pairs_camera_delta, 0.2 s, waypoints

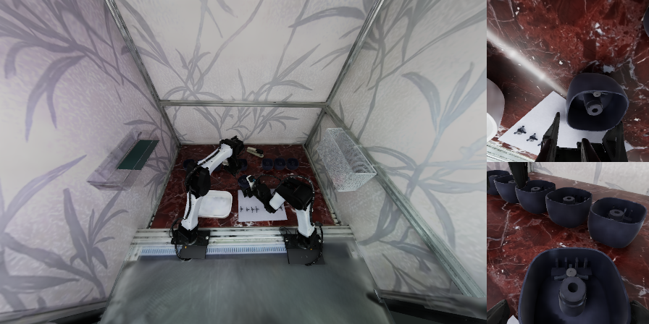R 22 148 929, -60 -41 69, 79 -47 40, 93. L -49 80 879, 10 69 72, 68 -57 45, 23. Camera 867, 2 -63 -78

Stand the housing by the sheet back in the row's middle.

R: position x=-7 y=-7 z=+18 rotation rx=-1.0 ry=+1.2 rz=+0.1 grip=+1 | L: position x=-1 y=+2 z=+9 rotation rx=-1.1 ry=-1.1 rz=+0.1 grip=-1
